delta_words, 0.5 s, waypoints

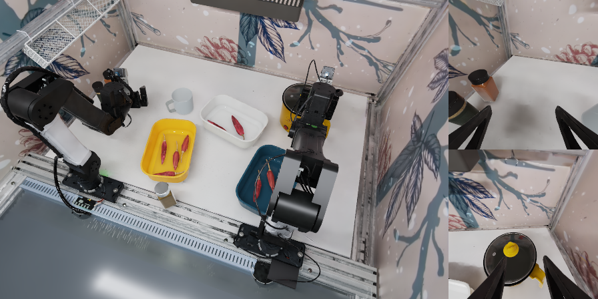R 302 605 621, 40 27 88, 91 -4 -41, 57. L -354 729 774, 0 27 96, 100 2 -1, 95. Camera 842, 0 83 56, 100 0 0

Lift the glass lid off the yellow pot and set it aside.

R left 12 down 47 away 45 tipnear 32 ccw 14 tipleft 12 close 1
